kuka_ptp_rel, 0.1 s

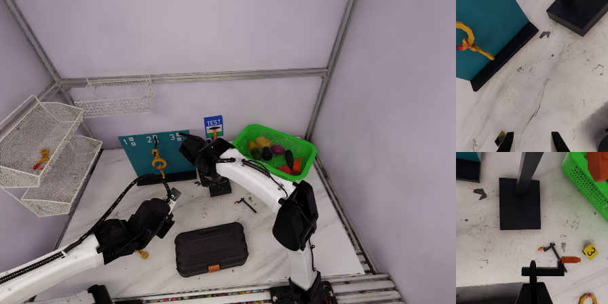R joints 43 109 110 -74 25 29, 346 -63 212, 47 -13 -87, 13 -97 22, 5. L joints -52 63 45 -31 -33 3, 253 127 168, 76 -11 -64, -48 -76 -44, 27. Camera -126 -65 822, 69 -5 -72, -8 -100 -1

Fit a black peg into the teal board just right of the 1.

R: PTP_REL {A1 -0.09, A2 -0.07, A3 -0.14, A4 0.23, A5 -0.27, A6 -0.10}
R: GRIP(0.0)
L: PTP_REL {A1 -2.03, A2 0.92, A3 -1.00, A4 3.81, A5 -2.62, A6 3.26}
L: GRIP(27.7)
